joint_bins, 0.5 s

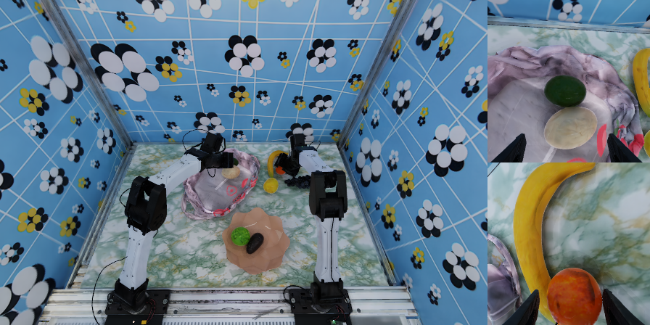R joints 3 134 108 -38 -15 29, 548 -235 37, 40 27 -88, -31 -86 -40, 62. L joints -27 129 109 -30 -1 -23, 531 38 111, 58 -28 -77, -15 -96 24, 80. Camera -116 -48 888, 64 0 -77, 0 -100 0

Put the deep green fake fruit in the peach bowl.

126 113 123 118 127 126 175 128 175 174 128 129 123 219
